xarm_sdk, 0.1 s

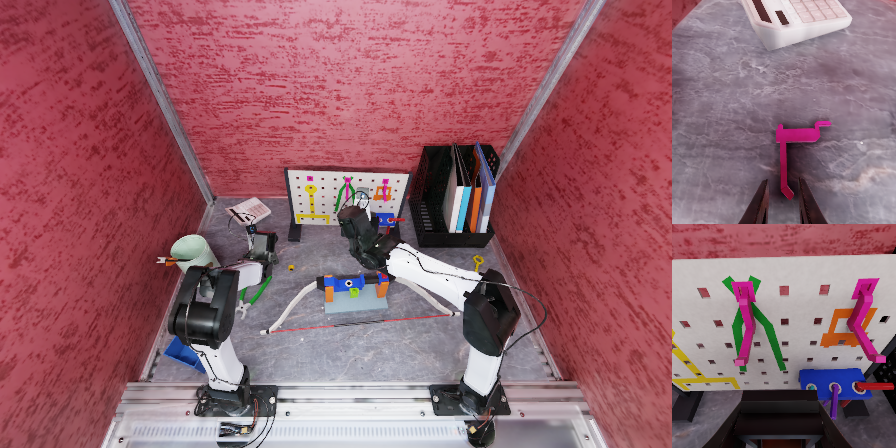R 454 -19 246, 94 -5 -34, -5 -100 0, 44. L 434 316 45, 66 30 -69, 40 -92 -1, 23. Camera -111 64 879, 63 -2 -77, -1 -100 2
right.set_servo_cartesian([454.1, -18.7, 246.2, 180.0, -70.0, -3.0])
right.set_gripper_position(384)
left.set_servo_cartesian([433.5, 316.0, 45.3, -179.3, -46.6, 23.3])
left.set_gripper_position(202)

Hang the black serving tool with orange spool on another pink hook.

right.set_servo_cartesian([456.9, -56.9, 248.9, 179.7, -70.4, -1.8])
right.set_gripper_position(0)
left.set_servo_cartesian([433.5, 316.0, 45.1, -179.2, -46.6, 23.3])
left.set_gripper_position(201)
